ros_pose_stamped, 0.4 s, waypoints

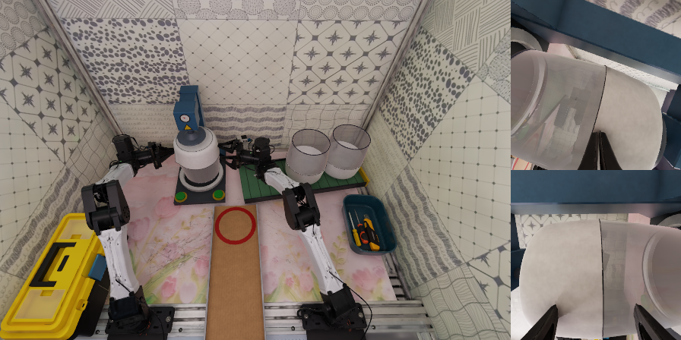R 575 78 169, 23 97 1, -1 1 -100, 73. L 583 280 172, 39 -92 -7, 32 7 94, 4. Camera -110 -44 889, 63 -2 -77, -2 -100 1
right_pose: {position: {x: 0.5754, y: 0.0777, z: 0.1690}, orientation: {x: -0.698, y: 0.084, z: -0.078, w: 0.707}}
right_gripper: {position: 0.0734}
left_pose: {position: {x: 0.5832, y: 0.2803, z: 0.1719}, orientation: {x: 0.682, y: 0.260, z: 0.022, w: 0.683}}
left_gripper: {position: 0.0039}

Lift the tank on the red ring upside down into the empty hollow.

right_pose: {position: {x: 0.5573, y: 0.1021, z: 0.1732}, orientation: {x: -0.699, y: 0.057, z: -0.066, w: 0.710}}
right_gripper: {position: 0.0740}
left_pose: {position: {x: 0.5711, y: 0.2534, z: 0.1783}, orientation: {x: 0.686, y: 0.220, z: -0.014, w: 0.694}}
left_gripper: {position: 0.0037}
